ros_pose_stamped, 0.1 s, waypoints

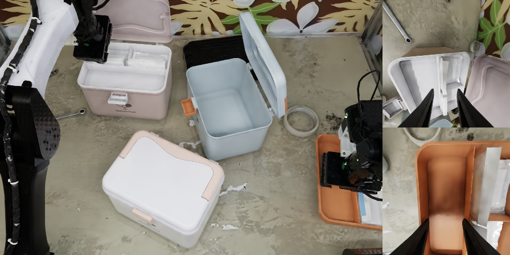R 205 -310 94, 23 -6 -97, -19 -98 1, 60. L 515 210 174, 35 -4 -93, 93 -12 36, 42. Camera -98 16 789, 54 -2 -84, -3 -100 0
right_pose: {position: {x: 0.2047, y: -0.3102, z: 0.0945}, orientation: {x: 0.988, y: -0.095, z: 0.118, w: 0.017}}
right_gripper: {position: 0.0605}
left_pose: {position: {x: 0.5149, y: 0.2102, z: 0.1738}, orientation: {x: 0.739, y: 0.648, z: 0.121, w: 0.135}}
left_gripper: {position: 0.0425}

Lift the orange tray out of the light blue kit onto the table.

right_pose: {position: {x: 0.2247, y: -0.3254, z: 0.0825}, orientation: {x: 0.988, y: -0.066, z: 0.139, w: 0.006}}
right_gripper: {position: 0.0962}
left_pose: {position: {x: 0.5144, y: 0.2105, z: 0.1732}, orientation: {x: 0.741, y: 0.646, z: 0.120, w: 0.139}}
left_gripper: {position: 0.0423}
